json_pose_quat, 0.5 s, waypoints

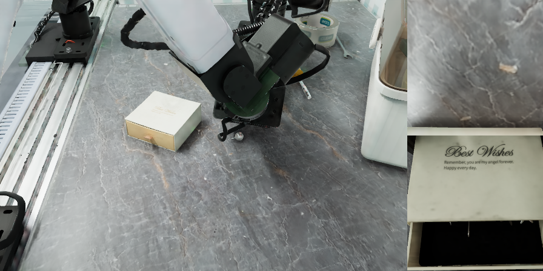R 355 1 15, 19 74 -64, 96 -27 -3, 27. L 389 100 23, -2 1 -100, 96 -28 -2, 79. Camera 247 -517 388, 4 77 -64, 100 -6 -1
{"right": {"position": [0.355, 0.001, 0.015], "rotation": [0.266, -0.726, -0.542, -0.331], "gripper": 0.027}, "left": {"position": [0.389, 0.100, 0.023], "rotation": [0.009, -0.800, -0.600, 0.005], "gripper": 0.079}}

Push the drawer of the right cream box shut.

{"right": {"position": [0.369, 0.028, 0.024], "rotation": [0.259, -0.730, -0.532, -0.341], "gripper": 0.028}, "left": {"gripper": 0.077}}
